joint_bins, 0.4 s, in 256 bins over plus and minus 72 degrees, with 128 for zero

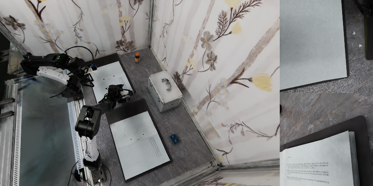R joints 53 118 65 18 11 67, 346 107 56, 63 53 -57, -5 -70 -71, 95. L joints -28 34 40 -62 7 -32, 146 209 154, 44 -34 -83, -8 -93 35, 73. Camera 229 -466 1012, 20 46 -86, 92 -40 0

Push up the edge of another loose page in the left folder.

128 129 128 129 128 128 255 125 129 128 129 126 124 197
